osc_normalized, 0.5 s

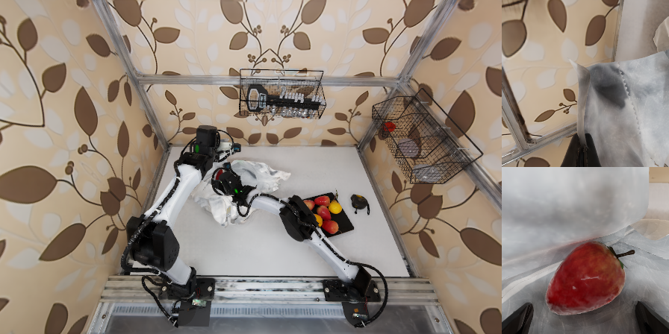R 474 209 31, 74 42 -52, 37 -91 -20, 91. L 474 230 297, 86 7 -50, -50 0 -86, 2. Camera -122 69 890, 62 0 -78, 1 -100 0

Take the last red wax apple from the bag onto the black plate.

[-0.044, -0.028, 0.016, 0.039, -0.038, -0.008, -0.98, 0.053, 0.078, 0.004, -0.054, 0.040, -0.001, 1.00]
